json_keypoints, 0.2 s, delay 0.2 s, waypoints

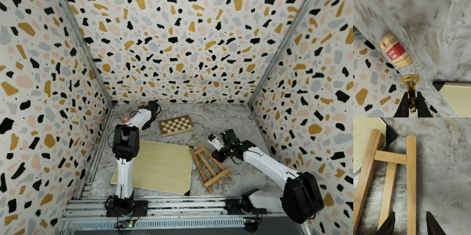R 259 -179 90, 32 25 -91, 62 -78 0, 42. L 474 308 92, 26 60 -76, -67 -46 -59, 11. Camera -117 75 888, 63 -3 -77, -2 -100 2
{"right": {"points": [219.8, -209.1, 199.4, 239.4, -154.3, 90.0, 277.9, -202.8, 90.1]}, "left": {"points": [442.3, 236.4, 182.4, 463.2, 301.0, 82.2, 484.2, 315.4, 100.8]}}

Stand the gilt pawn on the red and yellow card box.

{"right": {"points": [218.8, -209.3, 198.6, 238.7, -153.8, 89.5, 277.5, -202.6, 89.6]}, "left": {"points": [476.4, 261.5, 180.1, 495.5, 335.8, 87.2, 513.2, 339.4, 95.8]}}
